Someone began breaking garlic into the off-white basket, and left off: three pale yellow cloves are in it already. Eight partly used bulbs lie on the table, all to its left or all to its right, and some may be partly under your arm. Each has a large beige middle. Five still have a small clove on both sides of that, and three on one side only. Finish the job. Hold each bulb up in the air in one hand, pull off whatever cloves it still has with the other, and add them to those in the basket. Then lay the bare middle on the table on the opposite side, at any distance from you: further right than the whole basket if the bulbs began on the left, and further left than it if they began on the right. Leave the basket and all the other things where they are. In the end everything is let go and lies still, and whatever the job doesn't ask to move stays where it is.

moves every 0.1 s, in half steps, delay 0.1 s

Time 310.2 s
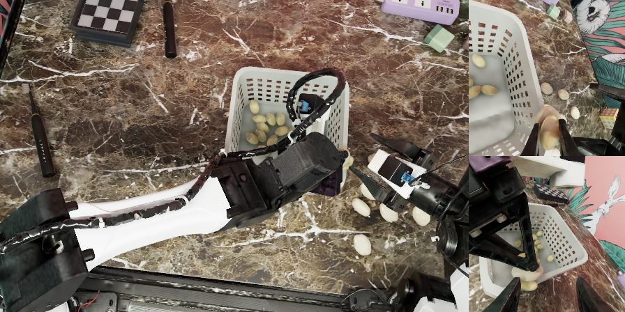C571 R551680316430532564551460576056 L542683316564560548576445466018

R495496495 L508464515508494487490
R498498496 L503474510505496491490
L500482504503498496490
L498488500
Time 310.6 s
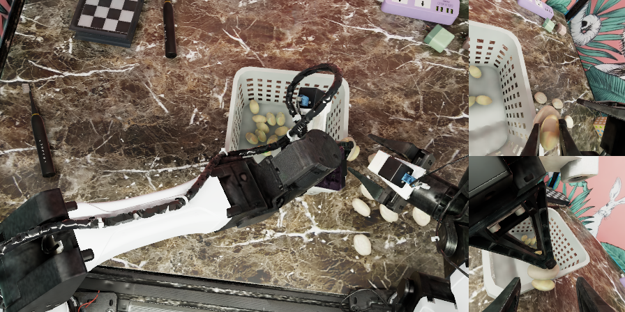C571 R551679315429531563551461577056 L543679319566555552575443466018

L500492498
L498492498
L500492498
L500492498
L498494498
L498496498
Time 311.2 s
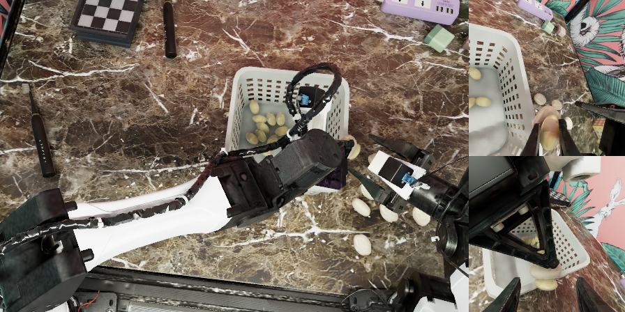C571 R550679315428531563551461577056 L544679319566554552574442466018

L498496498
L498498498
hold
hold
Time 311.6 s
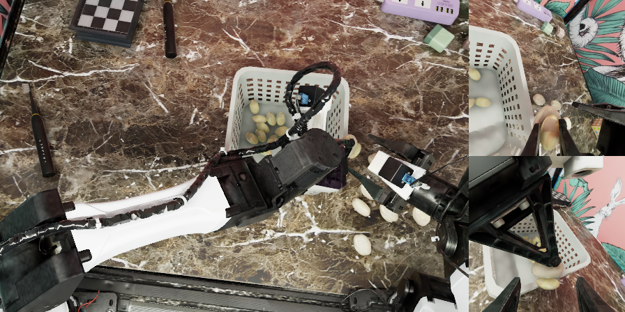C571 R550679315428531563551461577056 L544678319566554552574442466018

L500504496
L500504498
L498504498
L498504498
R495506509500496500500 L500504498
R492514517498494500500 L500504498
R492510519
R488506518502492500500
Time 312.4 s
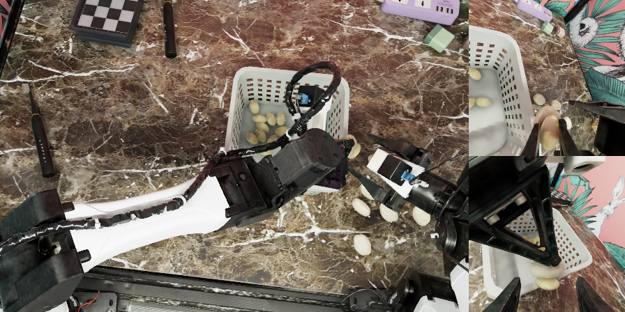C571 R550681316427532561550463579056 L543678319566554552574442466018

R486498516506492499500
R484496516508492501500
R484496516506492501500
R488494514506496501500
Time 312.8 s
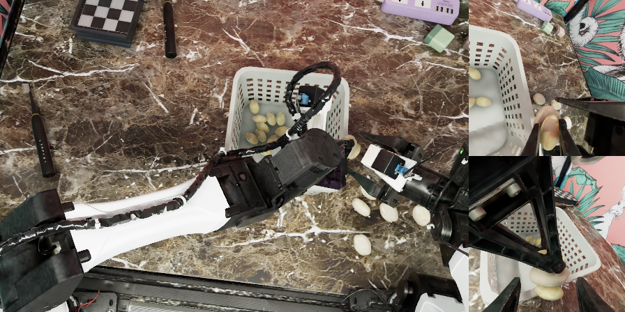C571 R548683318425532557547464581056 L543678319566554552574442466018

R487496512504496501500
R485496512502494504500
R487500512
R491498509
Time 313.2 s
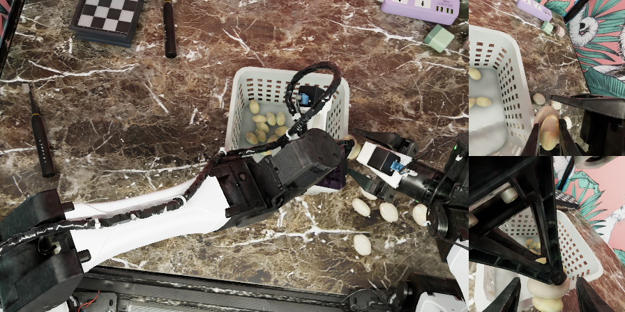C571 R546683319423531555544464582056 L543678319566554552574442466018

R495492507
R497492504
R497494504
R496494502
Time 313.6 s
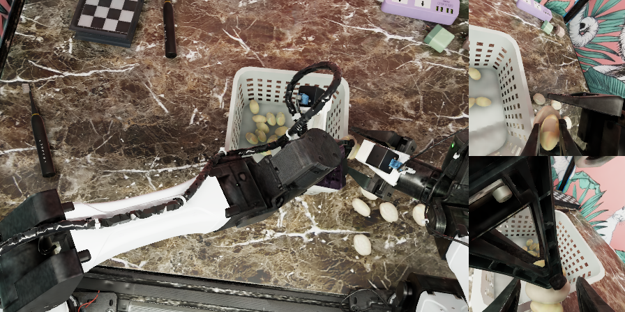C571 R545683320422531555544464582056 L543678319566554552574442466018

R498496502
hold
hold
hold
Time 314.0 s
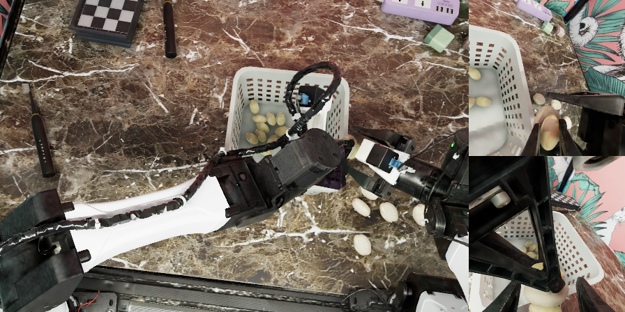C571 R545683320422530555544464582056 L543678319566554552574442466018

hold
R500500500500500500460
R500500500500500500460
R500500502502500500461
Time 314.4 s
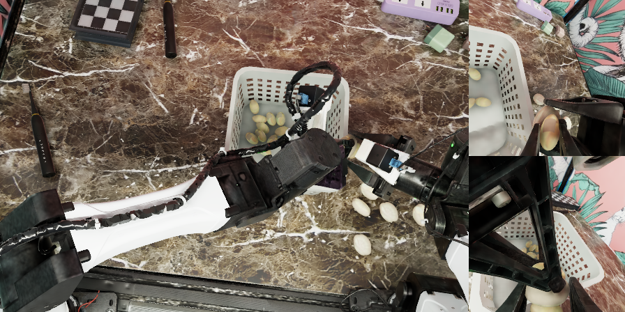C571 R545683320422530555544464582040 L543678319566554552574442466018

R500500502502500498461
R500500500502500498461
R502496502507496511490 L494484497
R504494501513490523490 L485468494
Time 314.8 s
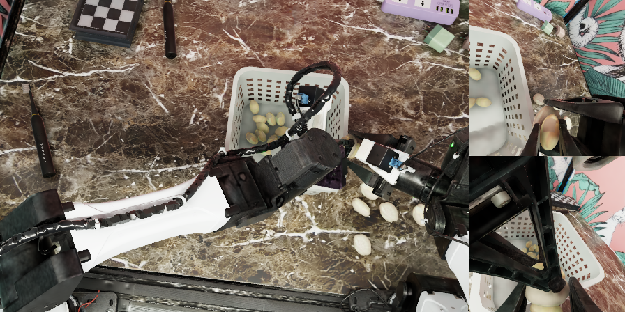C571 R545683320422529555544464582041 L543678319566554552574442466018

R506490501518486534490 L475446491
R508484503521486538490 L469424492
R513482508518494528490 L461410493
R516474512518500516490 L459402495503498494490
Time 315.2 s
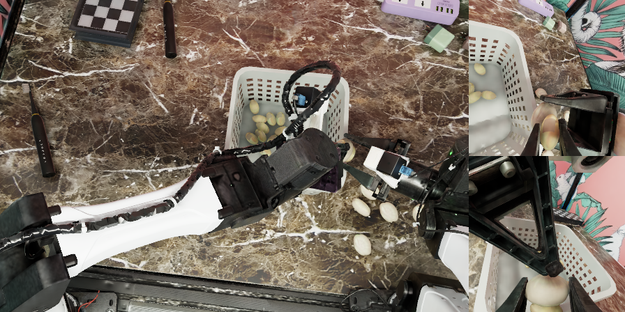C571 R544685319414514548543470585041 L540675316566556550575443466017

R515454508514506500490 L464446517507508507490
R521460507497516490490 L466498538509516523490
R525476509482522488490 L475548560510522533490
R528498513470528488490 L486572564510524535490
